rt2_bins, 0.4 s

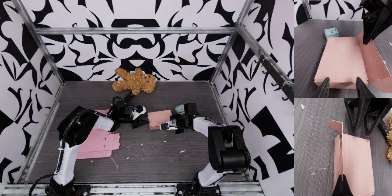R 332 -181 73, 32 63 -70, 85 14 51, 1. L 378 -66 63, 16 -94 -31, -99 -16 -2, 45. Camera -120 -52 878, 63 -2 -78, -1 -100 1

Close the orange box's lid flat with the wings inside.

0 128 128 128 128 128 128 255 132 122 132 128 128 125 135
